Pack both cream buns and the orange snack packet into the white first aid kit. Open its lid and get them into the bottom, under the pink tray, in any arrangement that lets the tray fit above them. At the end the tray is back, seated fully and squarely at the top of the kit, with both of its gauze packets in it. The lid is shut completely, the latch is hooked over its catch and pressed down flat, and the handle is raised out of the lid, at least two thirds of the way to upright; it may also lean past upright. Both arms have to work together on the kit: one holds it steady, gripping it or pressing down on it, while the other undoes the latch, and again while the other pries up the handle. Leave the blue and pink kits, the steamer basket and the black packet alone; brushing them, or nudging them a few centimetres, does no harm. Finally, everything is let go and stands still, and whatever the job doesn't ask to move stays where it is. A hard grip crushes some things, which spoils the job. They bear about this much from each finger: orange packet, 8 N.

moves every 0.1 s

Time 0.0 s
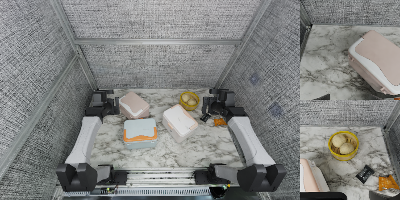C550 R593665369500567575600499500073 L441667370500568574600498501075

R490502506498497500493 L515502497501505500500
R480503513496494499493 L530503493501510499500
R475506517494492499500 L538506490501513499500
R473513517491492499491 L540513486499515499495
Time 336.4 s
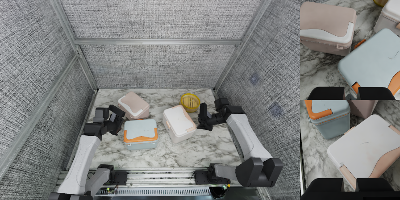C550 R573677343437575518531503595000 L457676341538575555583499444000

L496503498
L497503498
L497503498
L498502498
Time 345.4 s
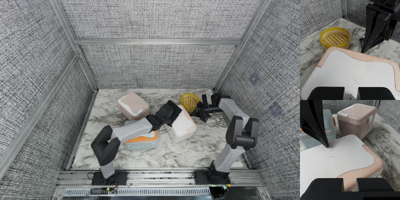C550 R570687372412545512514501599000 L542682361567551553562500421000

R488473497498499503500 L484541488492501510500
R487469498499499503500 L484541488493501510500
R483466497500499503500 L484541488493501510500
R479466495500499503500 L484541488492501510500
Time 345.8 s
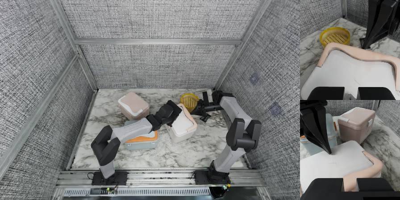C550 R569679371412546513515501599000 L542682361567551553562500421000

R475467493499499503500 L484541488492501510500
R472470492498498504500 L484541488493501509500
R470479490496498504500 L484541488493501509500
R472488491495499503500 L484541488492501510500
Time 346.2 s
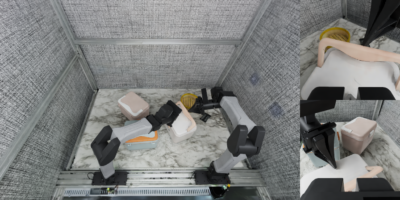C550 R561669369411543513513497599000 L542682361568551553562500422000

R478496492494500502500 L484541487492501510500
R489502493492502501500 L484541488492501510500
R493504494493502500500 L484541488492501510500
R493503495495502499500 L484541488492501510500
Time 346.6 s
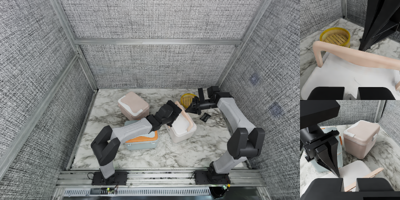C550 R556669367410542511513500599000 L542682361568551553562500422000

R492502495496501499500 L484541488492501510500
R493502495496501499500 L484541488492501510500
R495503496497502499500 L484541488492501510500
R495504496497502498500 L484541488492501510500
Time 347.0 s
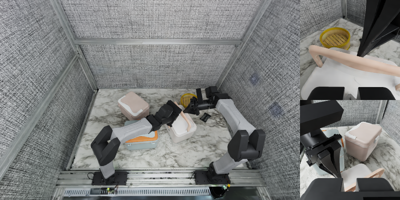C550 R553668366409541511512501599000 L542682361568551553562500422000

R497503496497502498500 L484541488492501510500
R499504498497502498500 L484541488492501510500
R502505500497502498500 L484541488492501510500
R502505501497502497500 L484541488492501510500
